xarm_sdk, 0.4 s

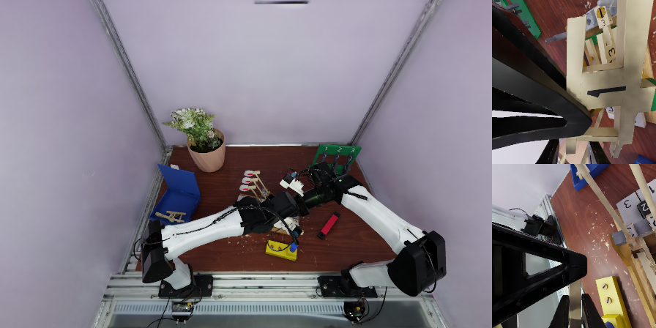R 205 -61 223, -15 84 -53, 66 -31 -68, 10. L 221 -24 232, 64 -26 -73, -51 56 -65, 24. Camera -123 67 884, 64 1 -77, 0 -100 -1
right.set_servo_cartesian([204.5, -60.6, 222.7, -127.7, -30.3, 31.5])
right.set_gripper_position(97)
left.set_servo_cartesian([221.0, -23.9, 231.5, -138.1, 12.6, -126.2])
left.set_gripper_position(232)

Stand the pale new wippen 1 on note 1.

right.set_servo_cartesian([204.3, -60.5, 221.3, -127.8, -30.0, 31.3])
right.set_gripper_position(0)
left.set_servo_cartesian([185.9, -10.6, 273.3, -137.8, 12.6, -126.4])
left.set_gripper_position(237)
